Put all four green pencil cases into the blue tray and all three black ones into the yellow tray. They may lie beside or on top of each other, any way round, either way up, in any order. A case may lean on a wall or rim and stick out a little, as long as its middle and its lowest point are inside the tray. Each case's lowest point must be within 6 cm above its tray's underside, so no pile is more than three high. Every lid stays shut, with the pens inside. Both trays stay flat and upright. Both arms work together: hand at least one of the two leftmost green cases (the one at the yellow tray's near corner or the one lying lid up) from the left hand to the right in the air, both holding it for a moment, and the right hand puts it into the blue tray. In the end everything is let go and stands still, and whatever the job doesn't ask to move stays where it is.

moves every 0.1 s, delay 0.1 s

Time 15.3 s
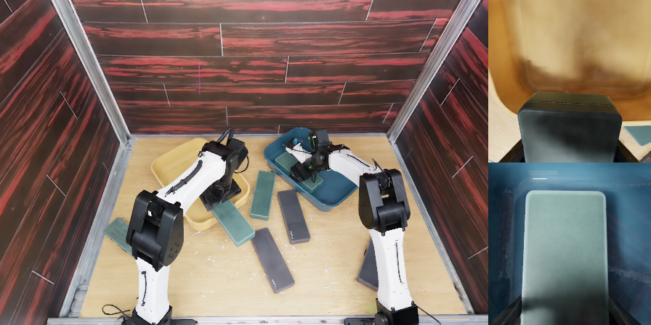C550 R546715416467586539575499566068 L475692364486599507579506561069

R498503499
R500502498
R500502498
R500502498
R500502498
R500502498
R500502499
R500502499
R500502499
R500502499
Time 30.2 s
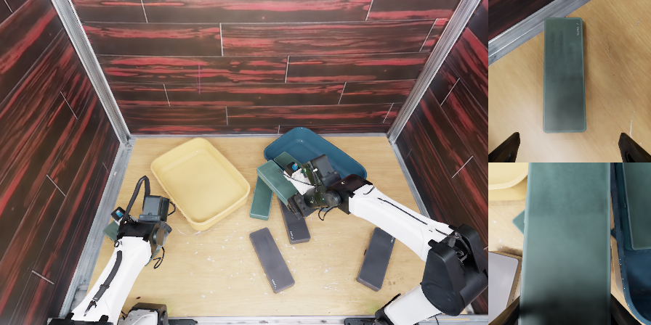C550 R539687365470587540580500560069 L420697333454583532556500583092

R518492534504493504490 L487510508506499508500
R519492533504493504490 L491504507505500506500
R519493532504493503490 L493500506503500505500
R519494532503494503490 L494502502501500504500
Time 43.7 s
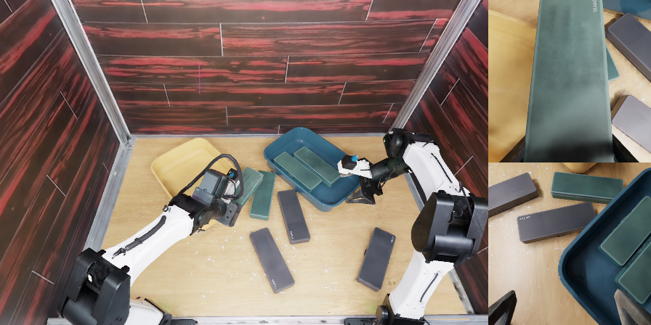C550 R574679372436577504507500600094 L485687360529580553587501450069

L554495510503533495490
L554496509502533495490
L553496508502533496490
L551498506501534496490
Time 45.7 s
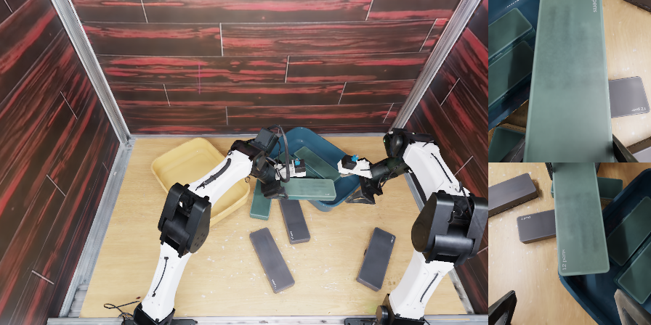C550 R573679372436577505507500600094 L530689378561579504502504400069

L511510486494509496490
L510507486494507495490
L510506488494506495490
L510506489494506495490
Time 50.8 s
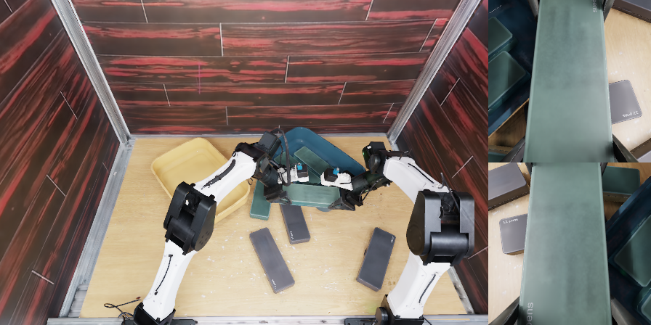C550 R565694372436577505508500600068 L533692375564577495493499400068

R500500500500500500489
R500500500500500500489
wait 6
L500501500499500500524
L500501500499500500524
L500501500500500500517
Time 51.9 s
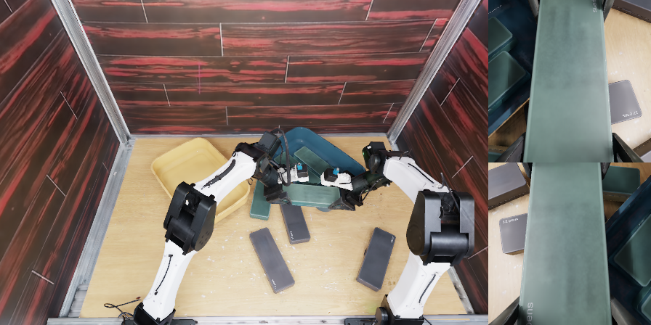C550 R565694372437577505508500600068 L533692375564577495493499400083

hold
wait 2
L500490500
L500479499
L498471493500499501500
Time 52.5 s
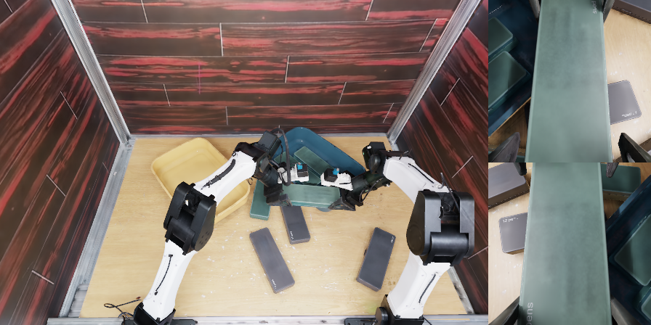C550 R565694372437577505508500600068 L534691375564577495493499400091

L494472486499497502500
R509499500 L490484478497489504500
R518499499 L490489475498482505500
R519492505500503501490 L491495477499477506500
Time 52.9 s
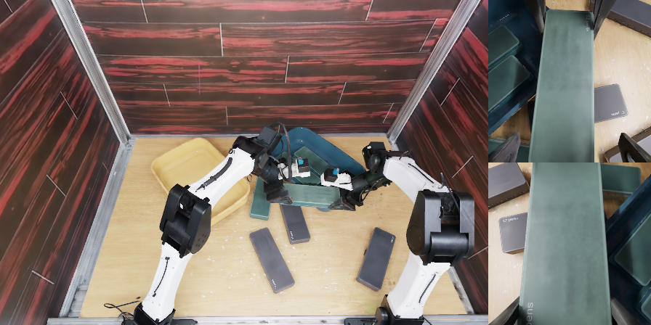C550 R565694372437577505508500600068 L532684372563577497499497400091

R516485512500507501490 L495497486502474505500
R502479519500513501490 L495502493502471505500
R491478522500518501490 L493505495502469505500
R485482526499522501490 L493505495502468505500
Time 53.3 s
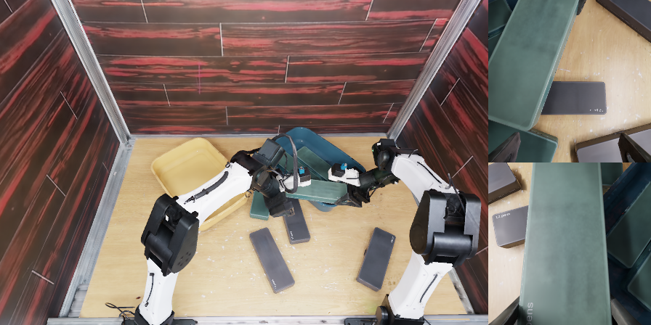C550 R570691375437577511517500599069 L530685363557582508520495402091

R484484532501525501490 L493504495502468504500
R488493536501527500490 L493503495502468504500
R493501539500528500490 L492504496502468504500
R496506542501529499490 L490505495501468504500
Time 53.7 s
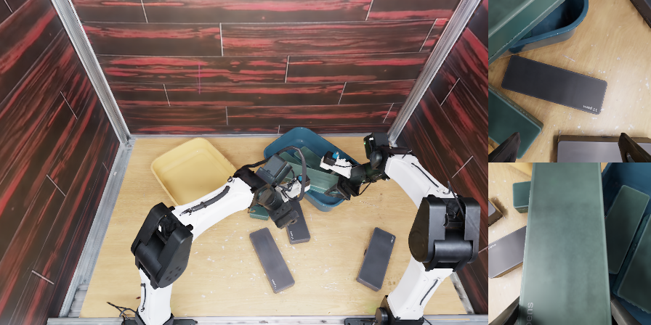C550 R563687381440577522537502593069 L528687357547586521546496411091

R498509544502529499490 L489507494501468504500
R500514545502529499490 L488507493500468504500
R502517546502529499490 L487507492500468504500
R504518542503525499490 L486507491499468504500
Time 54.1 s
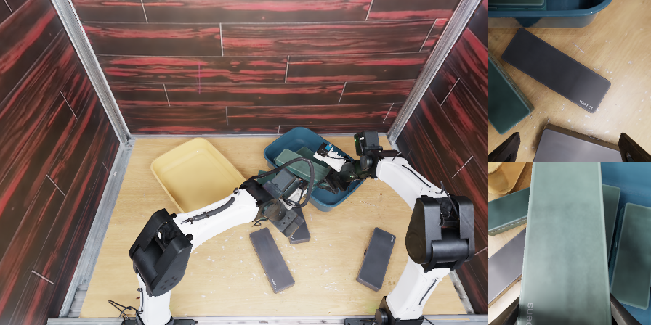C550 R561689390447577535558503581069 L528690353537588530568496427091

R505518536503522499490 L483508489498467504500
R505513527503515498490 L482509487498467505500
R505507522504510498490 L481511486498467505500
R505504518504506498490 L480512486497468506500
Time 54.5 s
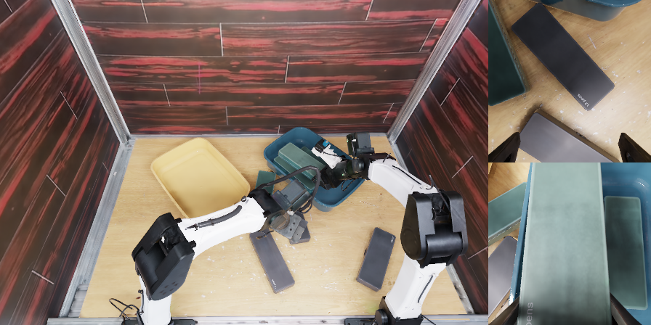C550 R560693396454578543572504570069 L527692348526590535586495449091

R504504516504504498490 L479514486496468506500
R503504514504503498490 L479515487496468506500
R503504514504503498490 L481516487496468506500
R503503512503502499490 L483517486496468506500
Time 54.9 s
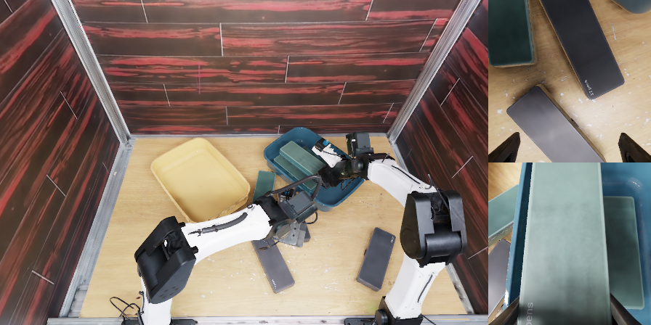C550 R561694397456578545574503567068 L524694342515592535597494475091

R502501509503501499490 L484517486496469506500
R500498506 L483516486496469506500
R500496504 L483515487497471506500
R500496502 L484513491498477506500
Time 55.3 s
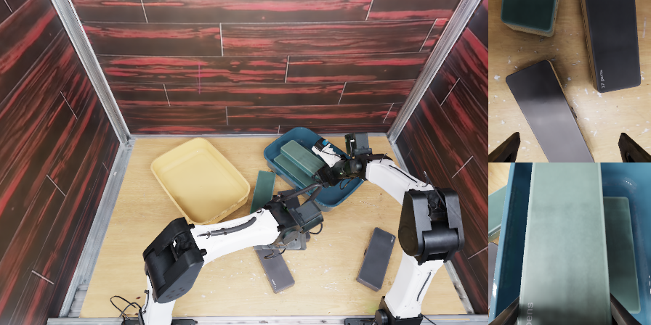C550 R561695400458578547575501566068 L522697336505595531600494503091

R499497501 L485512492499480506500
R500497500 L486511493499483506500
R499497500 L487510493499484506500
R499497500 L488510493499485506500
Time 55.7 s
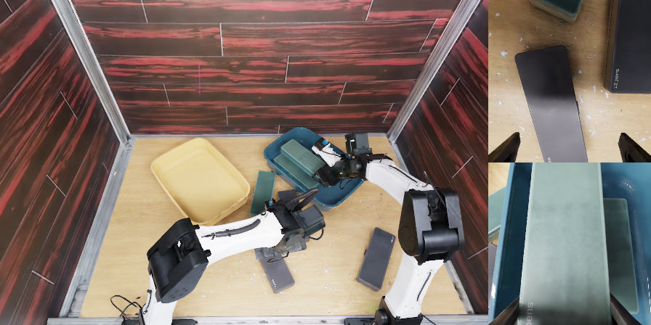C550 R561695400458577547575501566068 L521699334500596529598494521091

R500497500 L489509495499489506500
R500498500 L489510494499490506500
L489511493499490506500
L490511493499491506500
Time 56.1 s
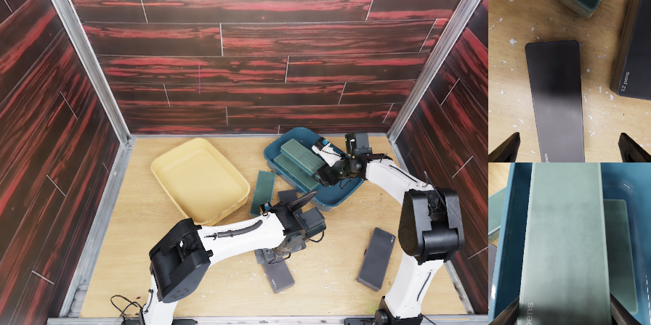C550 R561695400458577548575500566068 L520699332497596527594494534091

L490510495499494506500
L490509497499497507500
L490508498499499507500
L491508498499499507500
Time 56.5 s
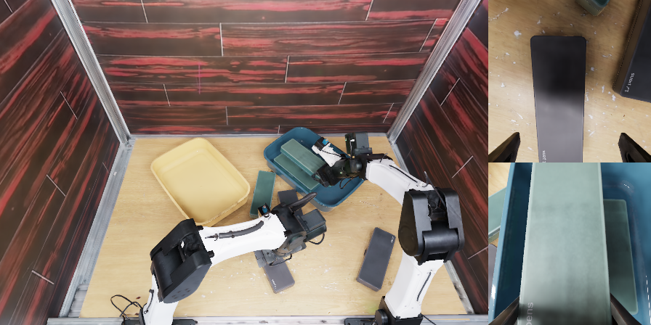C550 R561695400458577548575500566068 L520700331496596526592494539091

L491508498500500507500
L492507499500500506500
L494503500501500504500
L496501501501500503500
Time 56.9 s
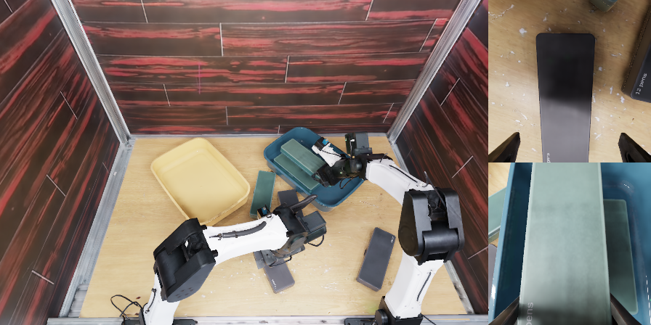C550 R561695400458577548575500566068 L518702330492597524592498540091

L497500502
hold
hold
hold
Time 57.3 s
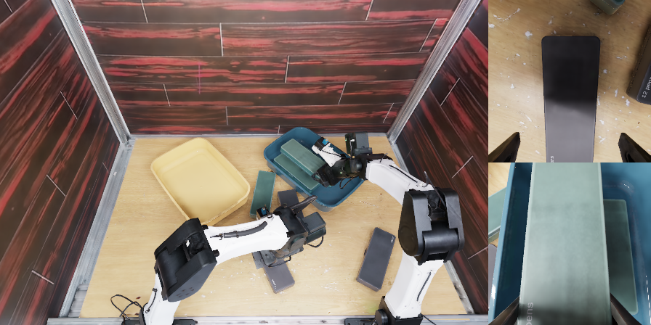C550 R561695400458577548575500566068 L517702330489596525592500540091

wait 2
R499509500 L501508500
R499518500 L502518500
R499527500 L502526500
R499534499 L500531499
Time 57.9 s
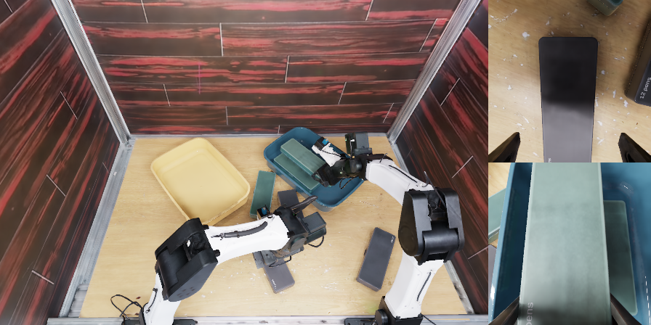C550 R561695400458577548575500566068 L518703331490596525592499540091

R500537499 L500528499
R499532500 L502521500
R499528501 L503516501
R499524501 L502515500
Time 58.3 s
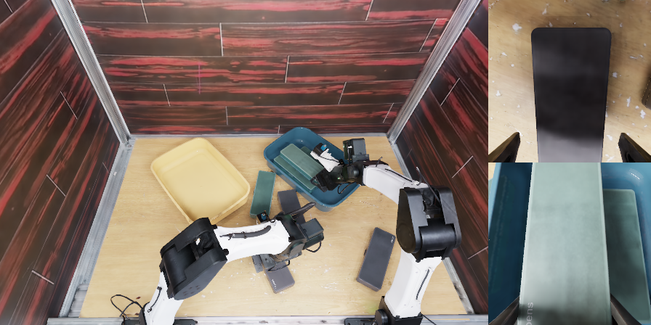C550 R561701400458577548575500566068 L517710330488596524592501540091

R499524500 L500515500
R500525498 L499516499
R500525497 L499514499
R500524497 L499513499
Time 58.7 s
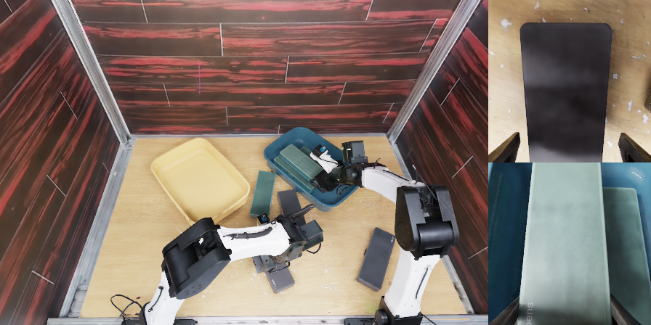C550 R561704401457576549575499566068 L518714331489596525592500540091

R500525497 L499513499
R500523497 L498511499
R500521497 L497510498
R500518497 L497507498
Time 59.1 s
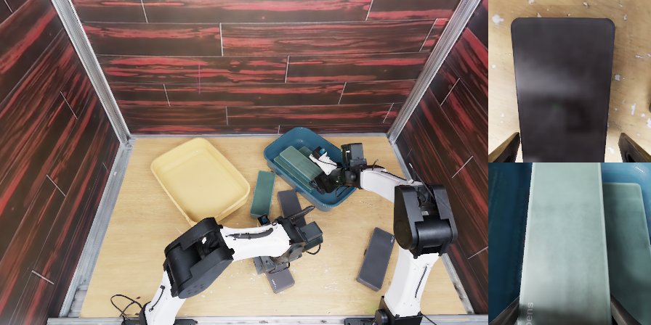C550 R561706401457576549575499566068 L518715331490596525592499540091

R500516496 L497506498
R500516496 L498506498
R500517496 L497506498
R500515496 L498505499
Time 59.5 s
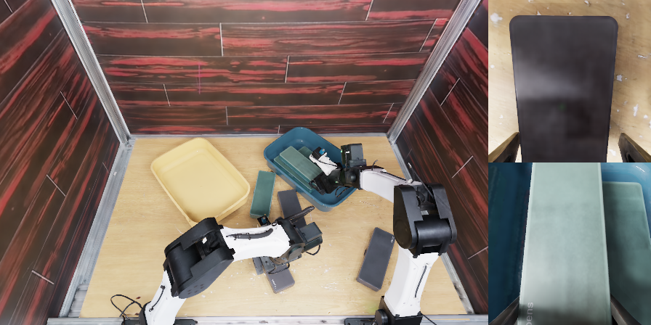C550 R561707401457576549575499566068 L518716331490596525592499540091

R500510497 L499503499
R500503499
hold
hold
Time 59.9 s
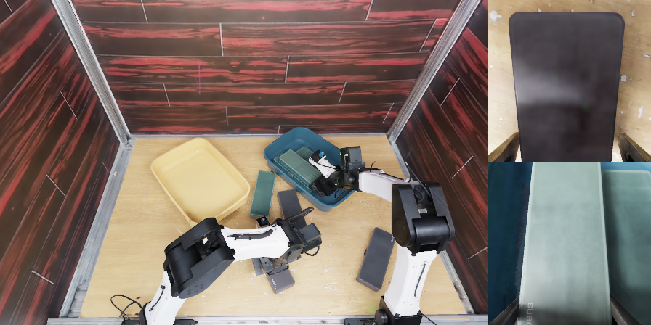C550 R561710400457577548575500566068 L518717331490596525592499540091

hold
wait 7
R500501499499500500514 L500500500500500500464
R500501499499500500510 L500500500500500500464
R500501499499500500507 L500500500500500500481
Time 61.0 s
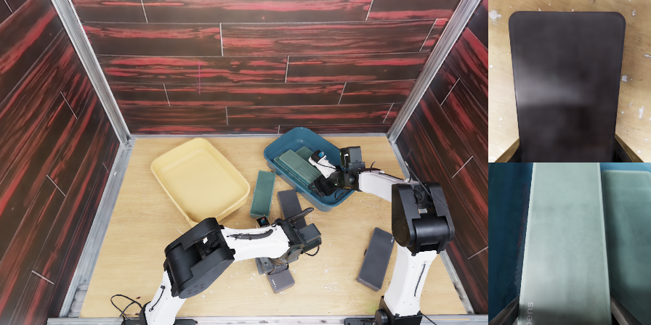C550 R561710400457577548575500566075 L518717330490596525592499540071

L500500500500500500488
L500500500500500500488
L500500500500500500488
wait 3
R500491499 L499489500
R500480499 L500478500
R500467499 L499464499
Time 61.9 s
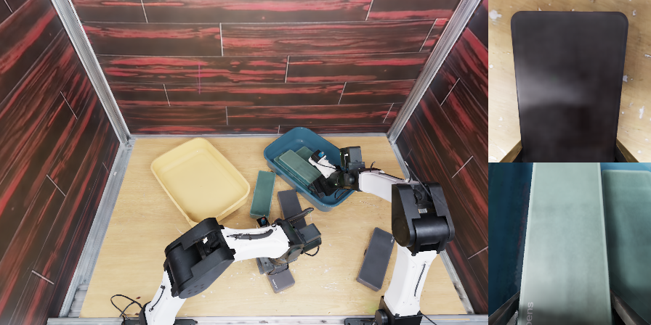C550 R561710400457577547575501566078 L517717330489596525592500540069

R500455500 L501450501
R500443502503500500500 L503441501502500497490
R500434503505500501500 L502435501502500496490
R500436502505500501500 L499436500502500497490
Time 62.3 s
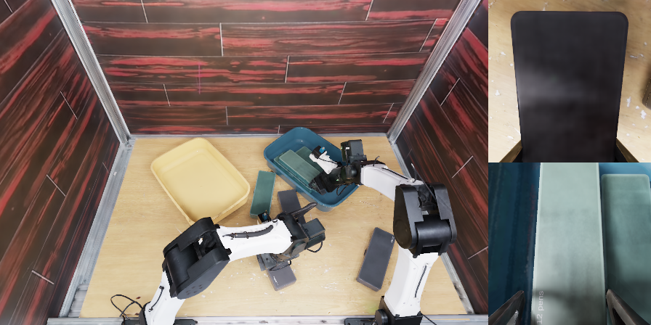C550 R561703400458579544575503566078 L518709330487596524592502540069

R500442500504500500500 L497441499
R500459498 L495457499
R501471497 L494470498
R501479497503501500500 L495478499
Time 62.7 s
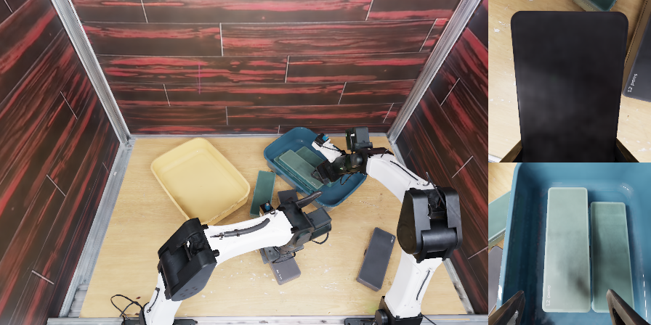C550 R561692400457579545575503567078 L518697331488596524592501540069

R500480499504501500500 L497480500501499497490
R500478502505501500500 L500480501502499496490
R500478502506501500500 L502480502502499495490
R501479503506501500500 L502481502502499495490
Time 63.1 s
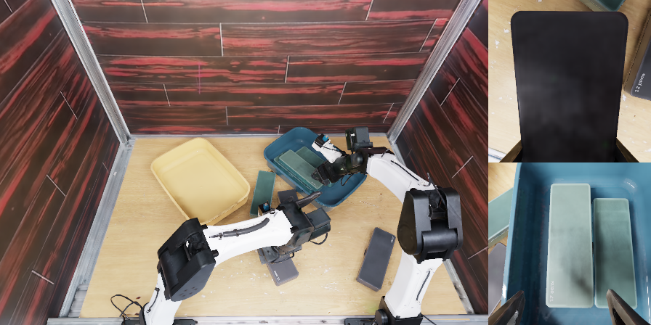C550 R561691399457579544575503567078 L517696330486596523592503540069

R501485503504501500500 L502486502502500496490
R501494503 L500494501
R501500504
R501502503 L500504501
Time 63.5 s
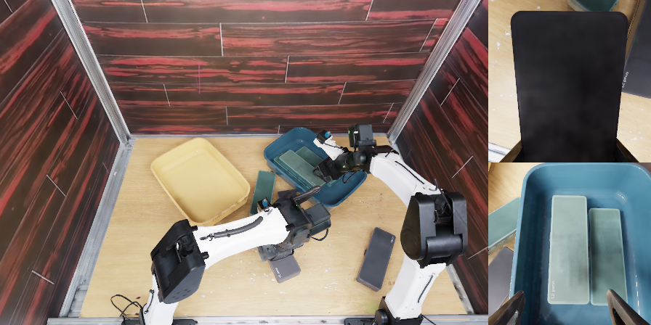C550 R561686399457577547575501567078 L518691330491596526592498540069

R500502502 L500504501
R500503502 L500504500
R500503501 L500504500
R500503501 L500504500
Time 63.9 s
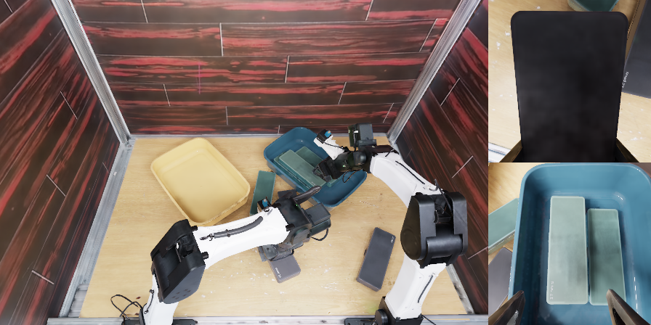C550 R561686400458577548575500566078 L518691330491596526592498540069

R500503501 L500503501
R500503501 L500503500
R500503501 L500503500
R500504501 L500503500
R500504500 L500503500
R500503500 L500503500
L499503500
L499503500
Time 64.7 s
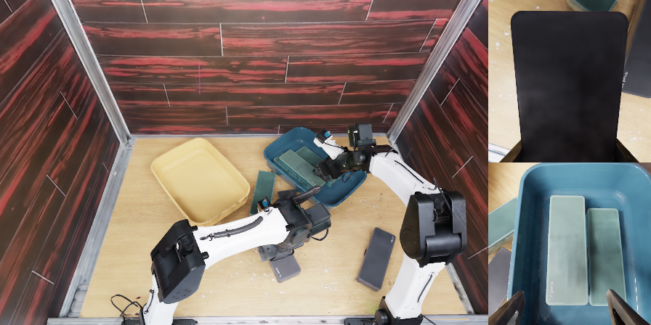C550 R561686400458577547575501566078 L518691330491596526592498540069

L499503500
hold
hold
hold
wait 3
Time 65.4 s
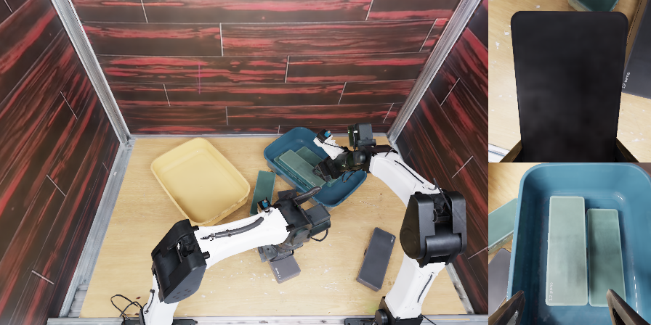C550 R561686400458577547575500566078 L518692330490596526592499540069

hold
R506496492498505499511 L493497507500499500490
R513491485496510497511 L486494513
R523490474492517495507 L477489521500497500490
R530486464490521493500 L471484527500497499490
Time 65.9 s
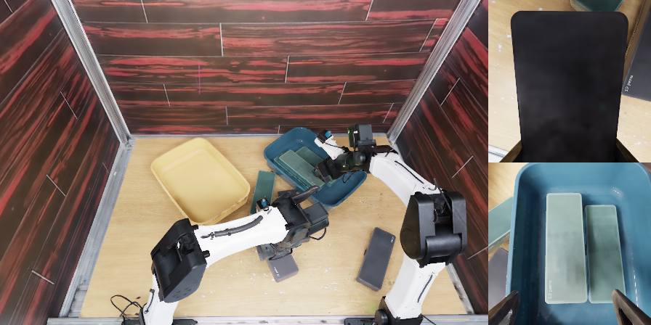C550 R563687399461579548578501562089 L516692332489596525591500541069

R534488459489524493500 L469478528501497498490
R537494457488525493500 L468474526501498498490
R538503455486526494500 L468473524501499498490
R538508455485526494500 L468475523501499498490
